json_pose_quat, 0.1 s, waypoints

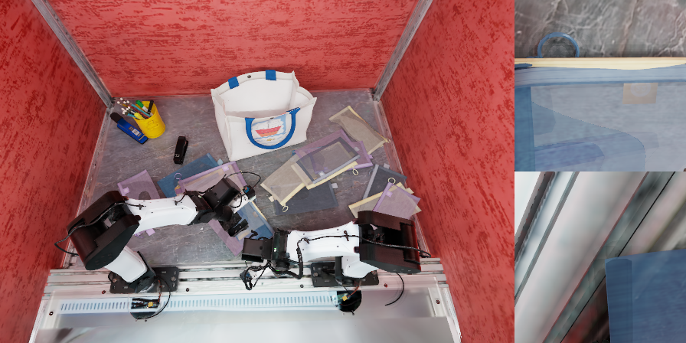R 54 -90 13, 11 6 -99, 85 52 12, 2. L 197 24 24, 17 -40 -90, -84 -54 8, 95. Camera -115 -40 934, 47 -1 -88, -3 -100 -1
{"right": {"position": [0.054, -0.090, 0.013], "rotation": [0.034, 0.489, 0.870, 0.052], "gripper": 0.002}, "left": {"position": [0.197, 0.024, 0.024], "rotation": [0.139, 0.859, -0.461, 0.174], "gripper": 0.095}}

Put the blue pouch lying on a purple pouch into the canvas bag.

{"right": {"position": [0.054, -0.088, 0.011], "rotation": [0.030, 0.490, 0.870, 0.058], "gripper": 0.003}, "left": {"position": [0.187, 0.014, 0.034], "rotation": [0.187, 0.846, -0.463, 0.190], "gripper": 0.090}}
